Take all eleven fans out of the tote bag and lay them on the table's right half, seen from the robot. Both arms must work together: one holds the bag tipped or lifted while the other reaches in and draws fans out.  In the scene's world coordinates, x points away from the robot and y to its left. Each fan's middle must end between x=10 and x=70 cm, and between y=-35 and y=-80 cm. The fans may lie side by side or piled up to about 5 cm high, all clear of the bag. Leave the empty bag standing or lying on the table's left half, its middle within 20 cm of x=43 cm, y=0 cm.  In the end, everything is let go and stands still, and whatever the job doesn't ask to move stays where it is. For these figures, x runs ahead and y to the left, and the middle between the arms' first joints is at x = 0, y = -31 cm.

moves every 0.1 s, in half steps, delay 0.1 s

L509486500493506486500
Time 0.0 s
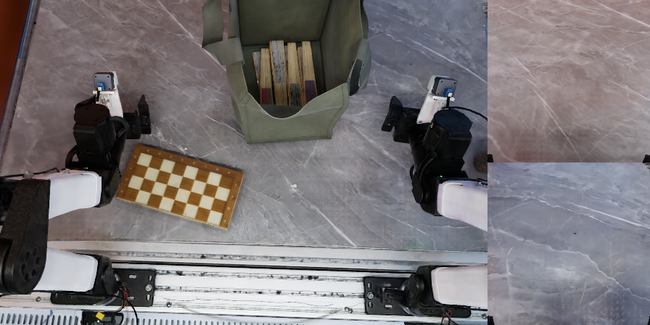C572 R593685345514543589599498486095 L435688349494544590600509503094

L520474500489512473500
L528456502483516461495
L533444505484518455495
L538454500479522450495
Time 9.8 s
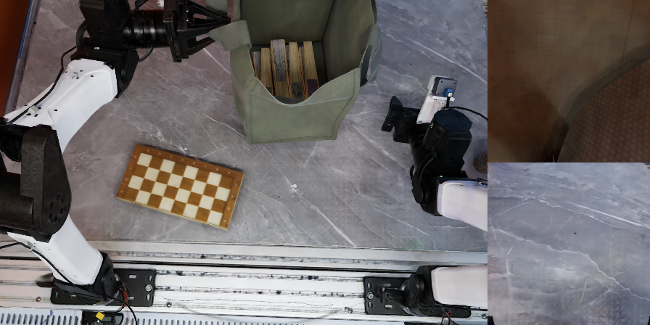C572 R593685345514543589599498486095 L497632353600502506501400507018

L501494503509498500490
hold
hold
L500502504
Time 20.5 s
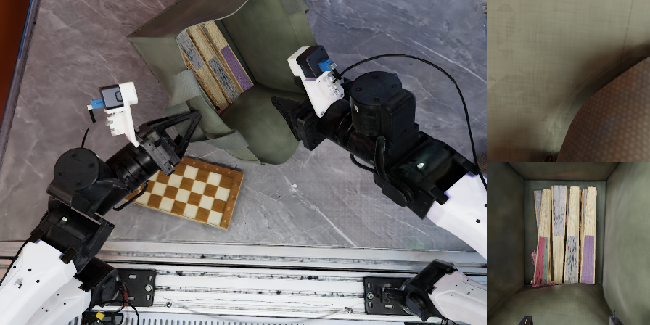C572 R518639326437542565572500569048 L484637316573501569544423454018

R461532530490500493500
R444546544485500489500
R457520535490502493500
R459506536494502495500
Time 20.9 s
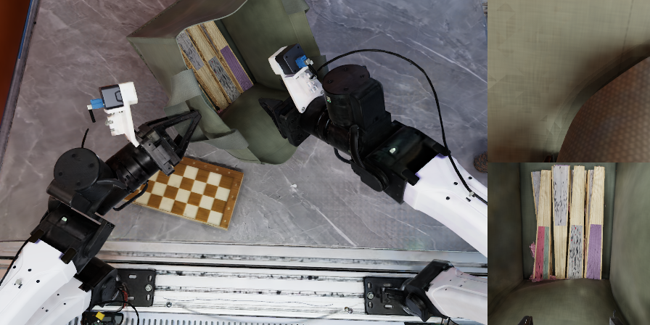C572 R512648331440551561572502569048 L484637316572501569544423455018

R458506538492502494500
R445522547488502492500
R460528532486500491500
R465538528486500491500
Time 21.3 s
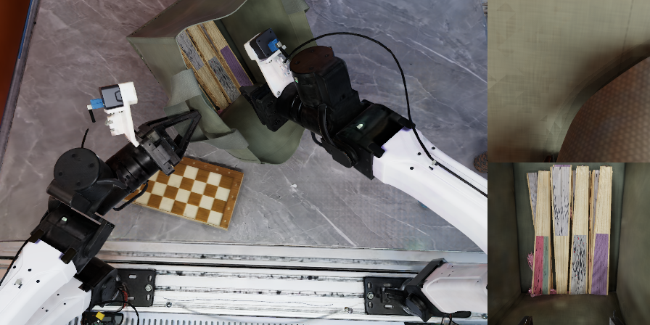C572 R504652338442556559573502569048 L484637316572501569544423455018

R465536532488502492500
R451540543490500493500
R463532531492500494500
R467538528494500495500
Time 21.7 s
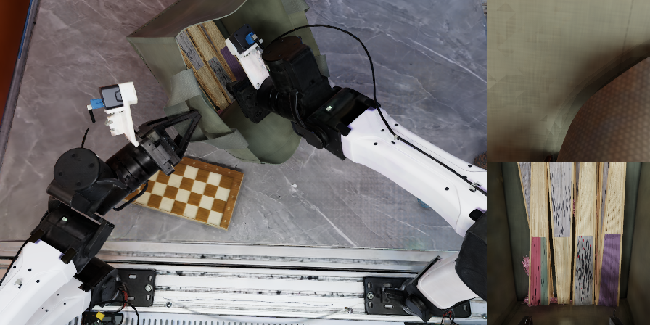C572 R498660343444561556573503568048 L484637316572501569544423455018

R467538533
R459542540499500497500
R464534534
R468526531
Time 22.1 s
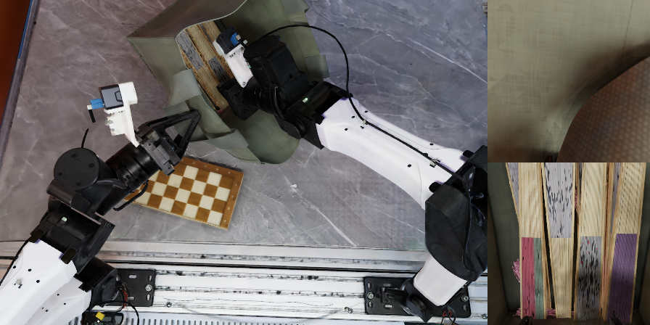C572 R493669348446565554573503568048 L484637316572501569544423455018

R470512530
R469506532505500504500
R474508527
R478508523
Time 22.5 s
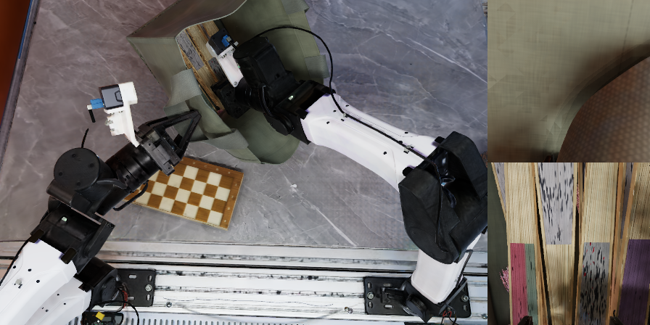C572 R490674351446565555573503568048 L484637316572501569544423455018

R480504519
R480502519
R481500517
R483502518
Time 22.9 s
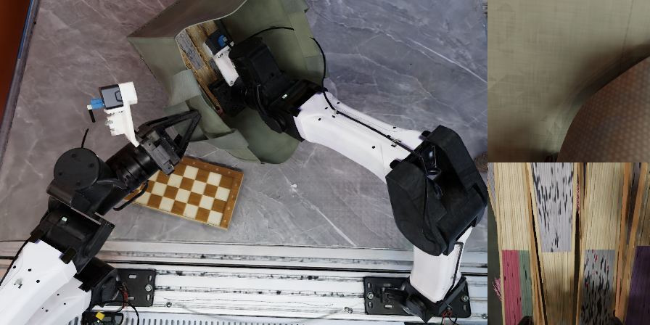C572 R489676353446564555573503568048 L484637316572501569544423455018

R483504516
R486500516
R488496512
R489492510
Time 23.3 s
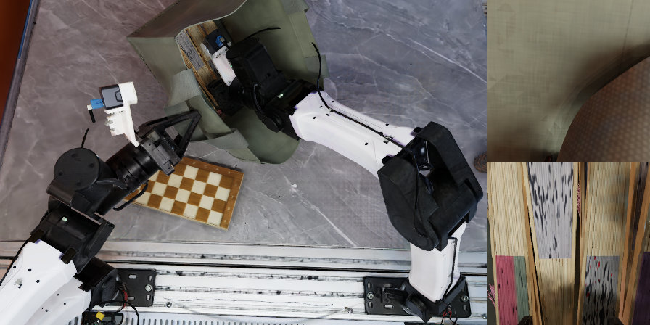C572 R488678354446564555573503568048 L484637316572501569544423455018

R489490508
R489490508
R491492509
R495494506
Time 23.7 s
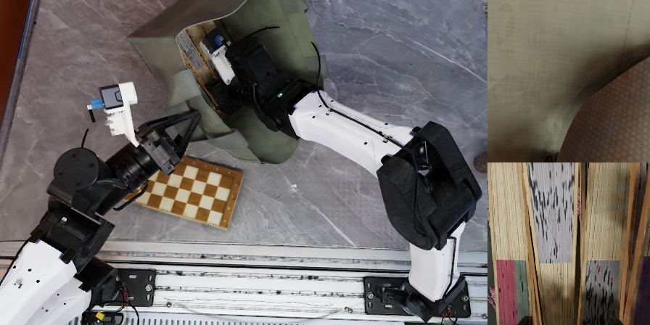C572 R487677354446563555573503568048 L484637316572501569544423455018

hold
hold
hold
R500502500500500500524
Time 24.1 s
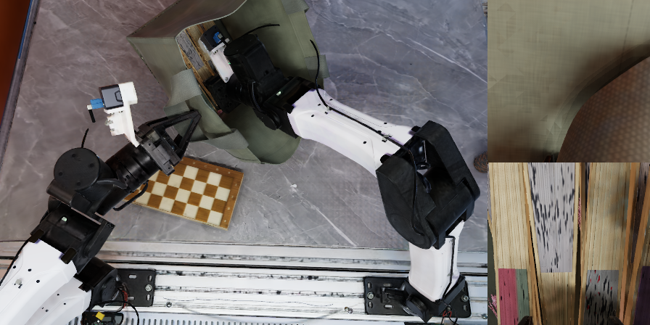C572 R487676355446563555573503568048 L484637316572501569544423455018

R500502500500500500524
R500500500500500500513
hold
hold
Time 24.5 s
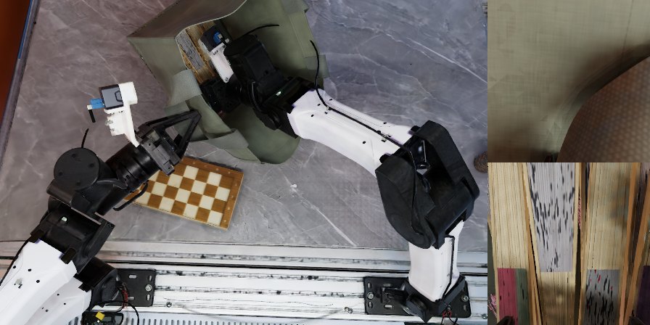C572 R486677355446563555573503568071 L484637316572501569544423455018

hold
R496508505
R491514509
R488518512
R488516512
R488510512
R488504512
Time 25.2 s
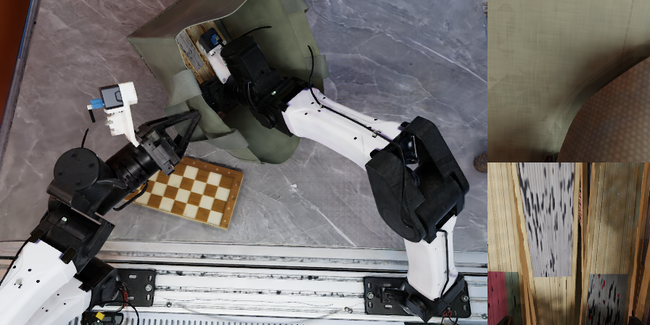C572 R485681356446564555573503568071 L484637316572501569544423455018

R486502511
R486504511
R489504508
R493506506
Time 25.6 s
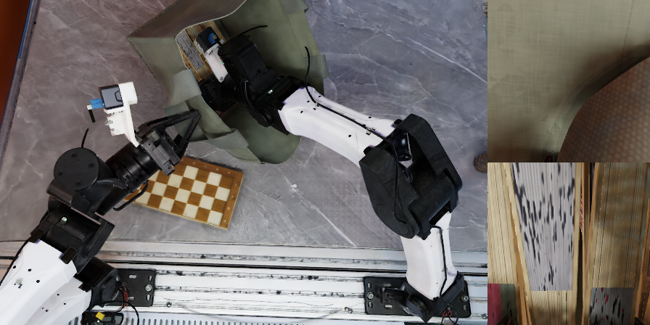C572 R484681358446563555573503568071 L484637316572501569545423455018

R496508503
R496508503
R496508503
R496508503
R496508503
R496508503
R496508503
R501502498
R504496495
R504496495500500500460
R504496495500500500460
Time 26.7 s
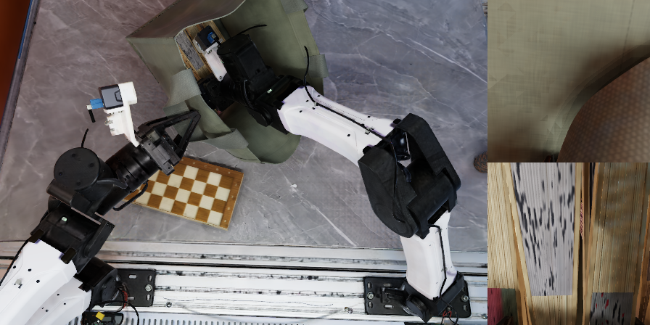C572 R483681358445563555573504568053 L484638316572502569545423455018

R506498496500500500460
R506498496500500500460
R506498496500500500460
R506498496500500500460
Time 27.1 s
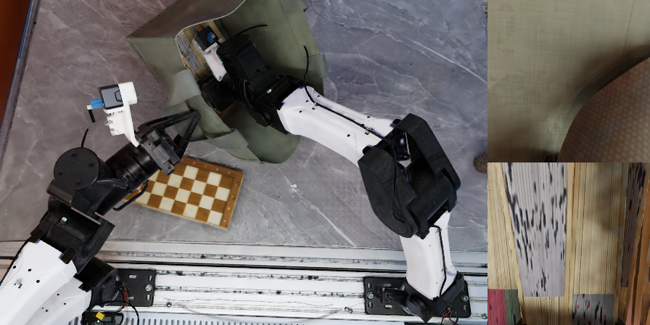C572 R483681358445563555573504568050 L484638316572502569545423455018

R507482494
R510466494
R510466494
R510468494
R510468494
R510468494
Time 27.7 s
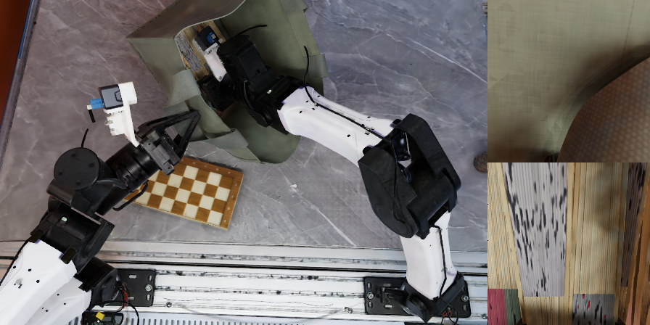C572 R483680358445563555573504568050 L484638316572502569545423455018

R507472494
R504482497
R500490500
R499490502
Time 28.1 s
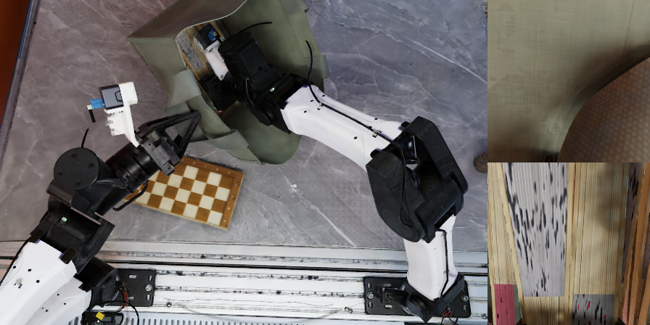C572 R484678357446564555573504568050 L484637316573501569544423455018

R499490502
R499490502
R499490502
R499490502
R498492504
R496490503
R496490503
R496490503
R496492503
R496490503
R496492503
R496492503
R496492503
R496492503
R496492503
R496492503
R496492503
R493490501495514511490
R490488498489526519490
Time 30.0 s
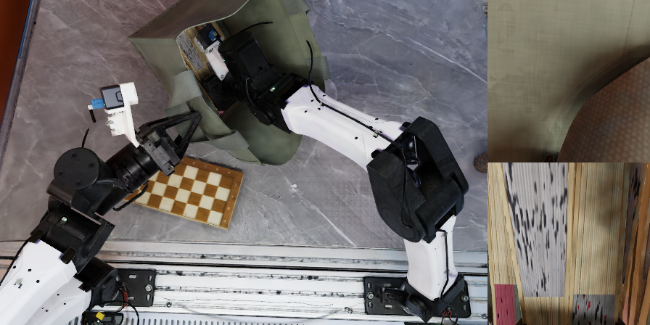C572 R485678357446564555574504568050 L484638315573502568544423455018

R488486497484536525490
R485488490480542528490
R484496488477544529490
R490496493477548531490
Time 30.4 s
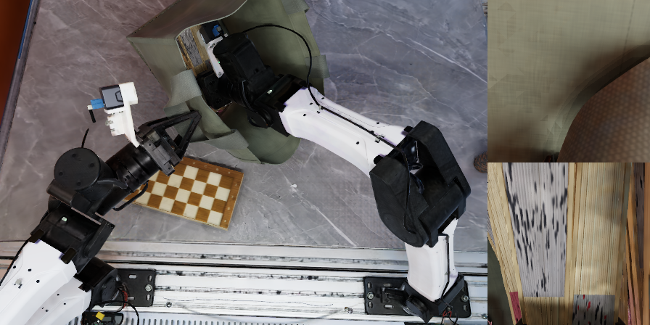C572 R482675354448563557582518554050 L484638316572502569545423455018

R505482489475552530490
R517468482475552530490
R539444459475540519490
R555428440480526510490
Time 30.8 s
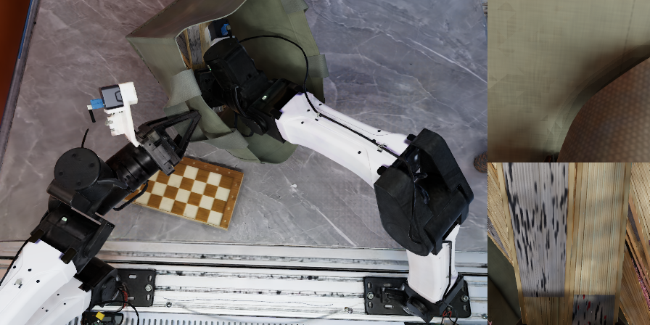C572 R483668351451564560587536533050 L484638316572502570545423455018

R573422426482512500490
R581428419484502492490 L504498495
R575460425485492484490 L506498496
R568490435487484481490 L507498494498506499490
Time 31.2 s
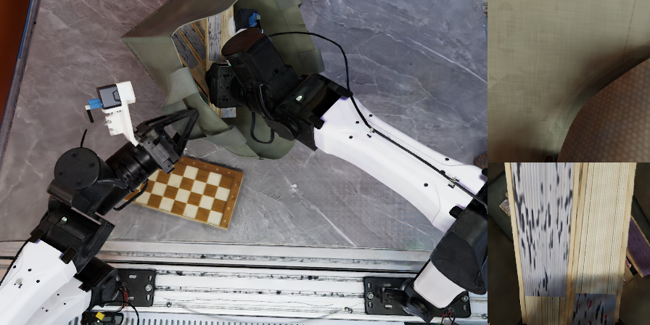C572 R494648338452566558587540527050 L483638317570502572546423457018

R563510441487478476490 L508498493500506500490
R548532459489480477490 L508494493500506500490
R559528446487478472490 L508496493500506500490
R572518432486474469490 L507498494500506500490
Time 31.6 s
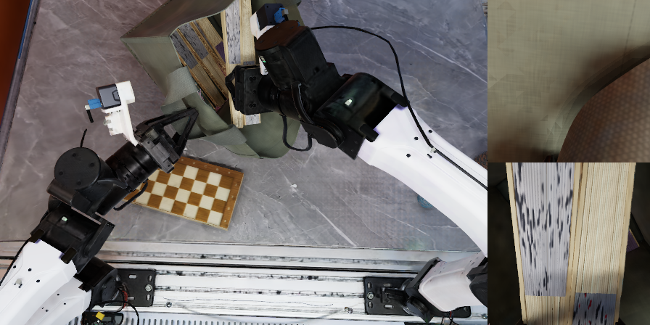C572 R503639331450567555586537534050 L483638317570502572546423457018

R584494420485478471490 L505496494
R591474419485486475490 L505496494
R587482437484492477490 L505496494
R582498457482498476490 L504498497
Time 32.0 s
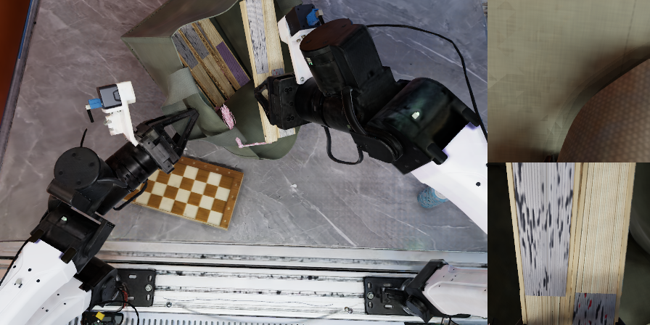C572 R516626320449568552585533541050 L483638317570502571547423456018

R584520473479502475490 L504498497
R554546484477500474490 L504496497
R555560500477502474490 L504496497
R564568515477504474490
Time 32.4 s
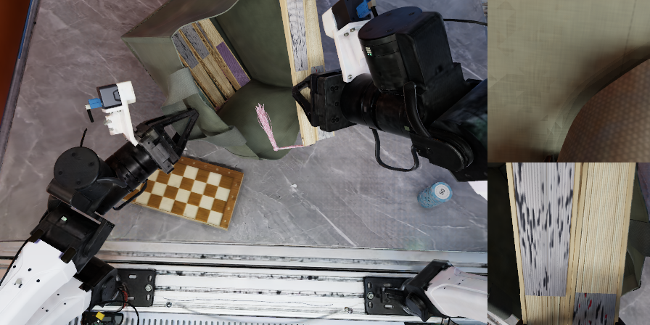C572 R527622317454572552588529537050 L483638317571502571546423456018

R578568528477508474490
R560560524480506477490
R553560523480502477490
R553564527480502477490
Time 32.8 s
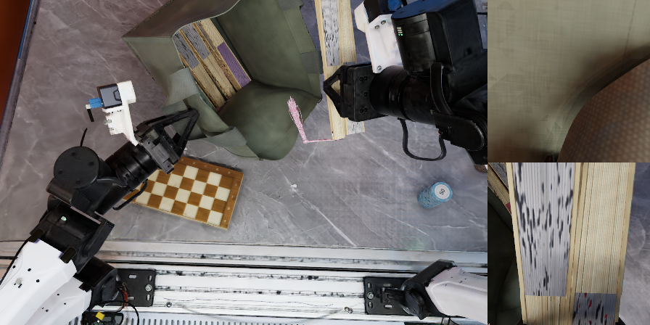C572 R540624322463577553592524530050 L483638317571502570546423456018

R567572536476506475490
R551572533477504478490
R549576532475502477490
R554578535474504479490
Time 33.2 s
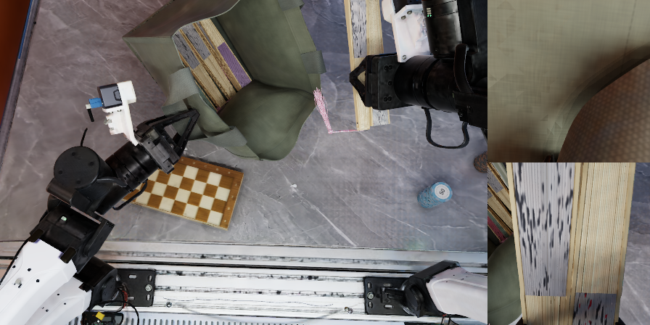C572 R549626326471580553595519524050 L483638317571502570546423456018

R567580541473506478490
R553576534475504482490
R550580530475502484490
R555584528473502483490
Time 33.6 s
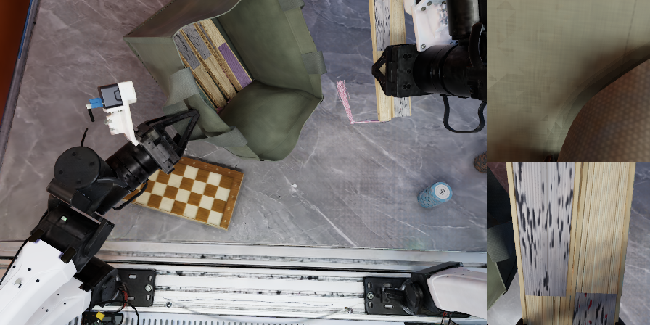C572 R559629331478583552597514518050 L483638316571502570546423456018

R568592534471504482490
R554590530470504484490
R552594527471502486490
R554598526470500488490
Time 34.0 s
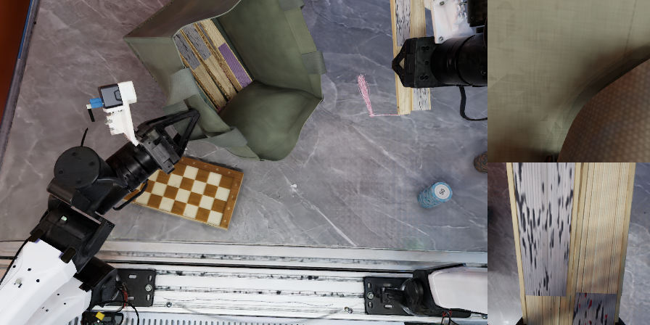C572 R569634336485585550599509513050 L483638316571502570546423456018

R566604529469502490490
R552602525470502493490
R546608524469500494490
R546612524469498494490
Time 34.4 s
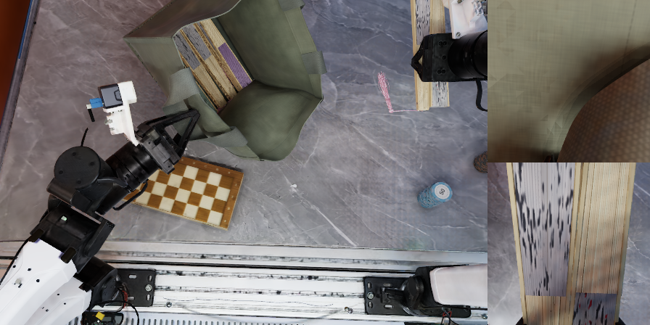C572 R579639339491588547600506508050 L483638316571502570546423456018

R555620528469498496490
R545612521470498497490
R544614519470498499490
R545614517470498499490
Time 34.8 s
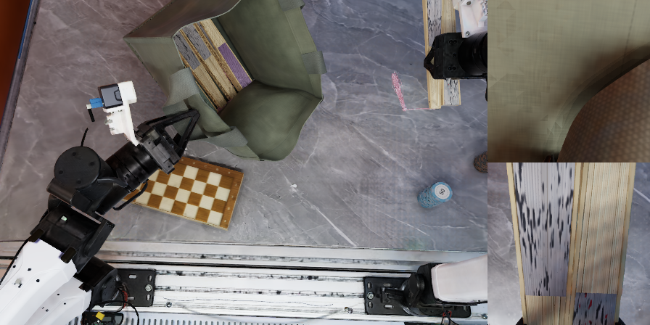C572 R588646343495590543600503506050 L483638316571502570546423456018

R554620521469500501490
R544612514471500502490
R545612512471500502490
R547610513471498502490
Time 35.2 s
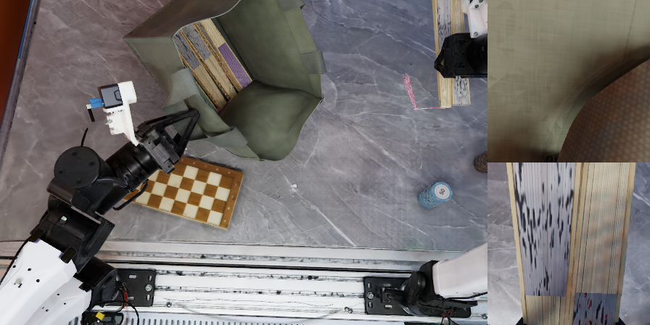C572 R597654347497592539600502502050 L483638316571502570546423456018

R554620517469500501490
R543610512471500502490
R545604512474500503490
R549598514475500501490
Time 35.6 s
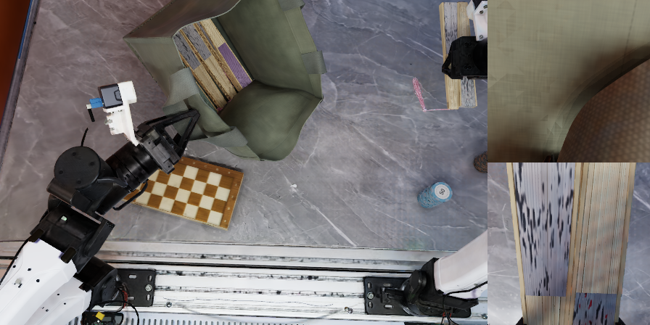C572 R605663350499595533600501500050 L483638316571502570546423456018

R559606519473500501490
R547602509472500502490
R545610503472500502490
R544612501472500502490
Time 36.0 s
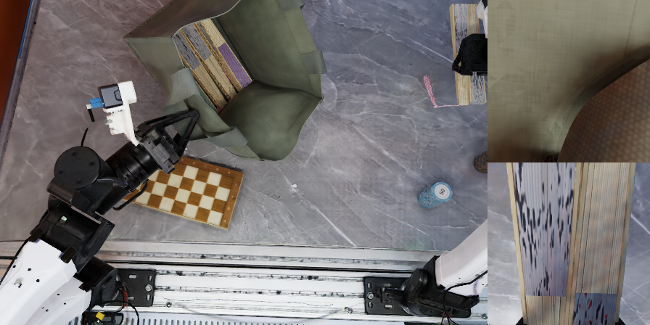C572 R614669355500596529600500498050 L483638316571502570546423456018

R542610504472500502490
R536622499472500502490
R525624490474500503490
R516620485476500504490
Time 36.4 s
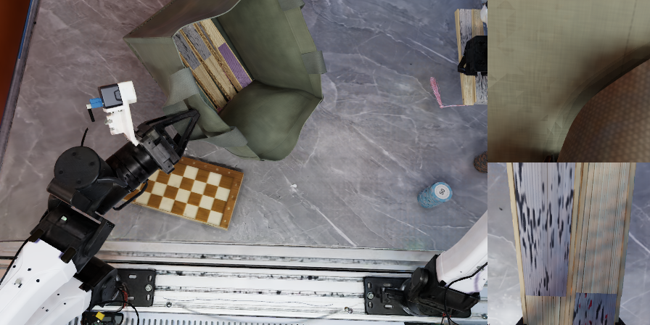C572 R620677359502596528600499497050 L483638316571502570546422456018

R507606481476500504490
R499612473475498506490
R495614469472498507490
R492616465472498507490
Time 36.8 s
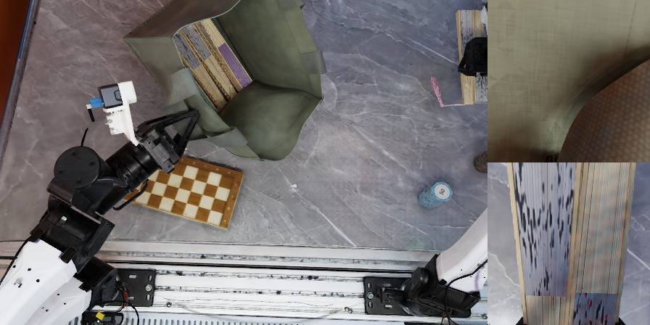C572 R622680360503596528600498497050 L483638316571502570546422456018

R494612466474498508490
R492610465474500508490
R492608465474498508490
R492608465474500508490
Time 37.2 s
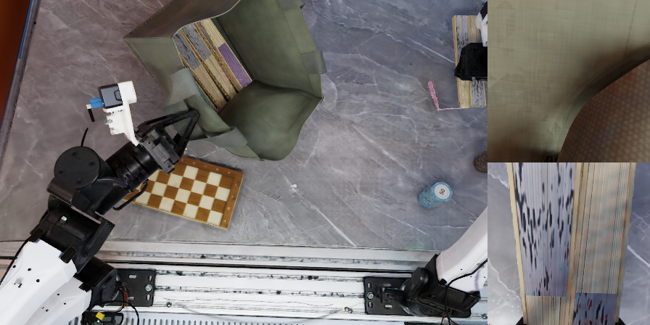C572 R622684361504596529600497497050 L483638316571502570546422456018

R491610463472500509490
R491604463472500509490
R490598460472500509490
R490592460472500509490
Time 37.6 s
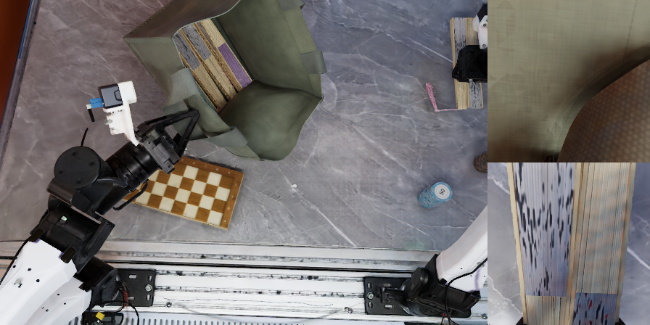C572 R622686361504596529600497497050 L483638316571502570546422456018

R490590460473500510490
R489590457472500509490
R489590457472500509490
R490580460474500508490
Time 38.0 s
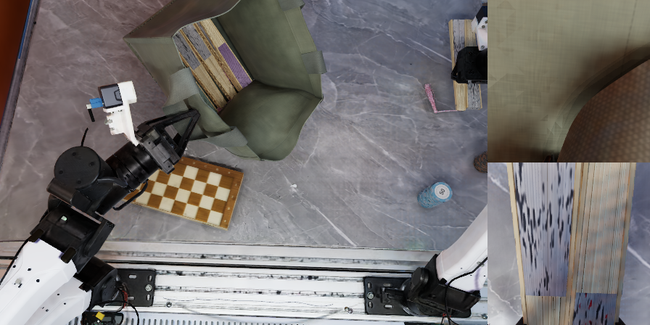C572 R622690360502597525600498497050 L483638316571502570546422456018

R492556470481500507490
R495524482489498504490
R499502493
hold
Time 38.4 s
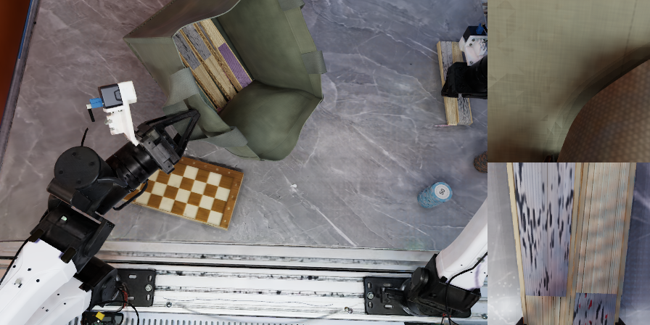C572 R621698356500599517600501497050 L483638316571502570546422456018

hold
R499496502
R500496504
R500496504
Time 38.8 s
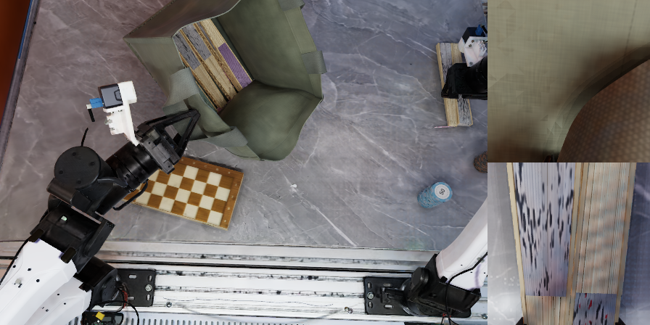C572 R621698355499599516600501498050 L483638316571502570546422456018

R500496504
R500496504
R500496504
R500496504
R500496504
R500498504
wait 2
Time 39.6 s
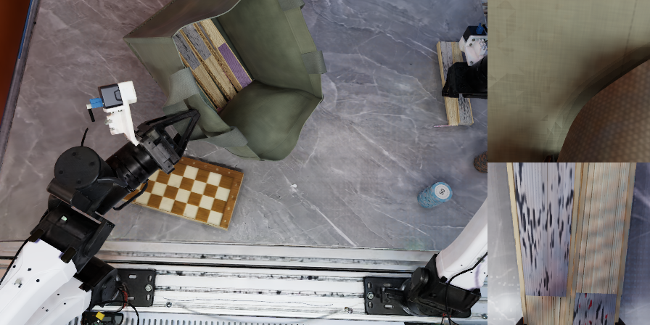C572 R621697356500599517600501498050 L484638316571502570546422456018

hold
hold
R498502499500500500514
R498502499500500500511
R498502499500500500510
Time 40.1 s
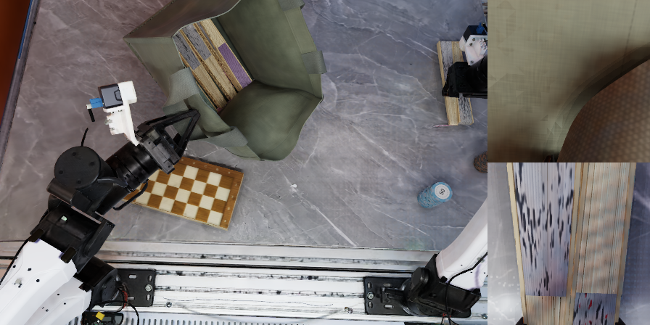C572 R621697356500599517600501498060 L484638316571502570546422456018

hold
hold
hold
R494456493
R487408485
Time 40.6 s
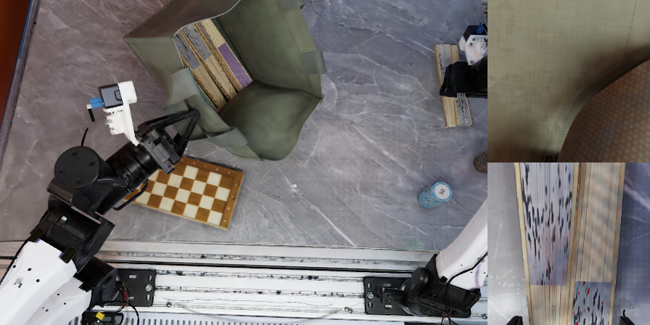C572 R621696356499599516600501498060 L484638316571502570546422456018

R461374475506496501500
R438350466515492501500
R406352456522488501500
R385372448522484504500
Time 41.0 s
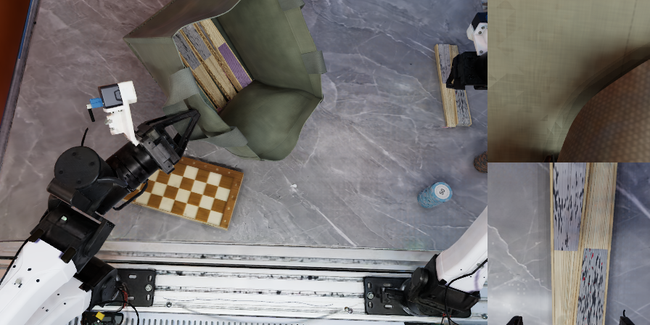C572 R615678354500597524600500501060 L484638316571502570546422456018

R380400445519484507500
R383412447519484507500
R389412450521486508500
R389408450523486507500
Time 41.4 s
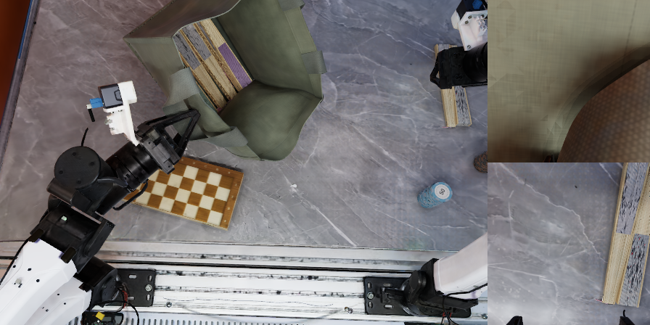C572 R594661346494593536599501514060 L484638316571502570546422456018

R389404450525488507500
R389406450523488507500
R388414447523486508500
R388422447523484508500
